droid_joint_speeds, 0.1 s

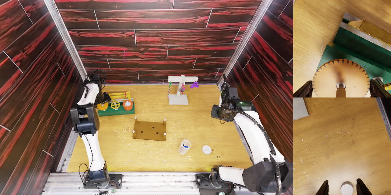R joints -1 74 72 -64 7 16, 292 -332 214, 41 -13 -90, -32 -95 -1, 40. L joints 8 124 110 -67 -3 -22, 450 377 103, 14 8 -99, 50 -86 0, 77. Camera -124 62 885, 63 0 -77, 0 -100 -1

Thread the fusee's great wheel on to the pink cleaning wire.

[0.00, 0.00, 0.00, 0.00, 0.00, 0.00, 0.57, 0.00, 0.02, 0.26, -0.24, 0.00, 0.00, 0.61]
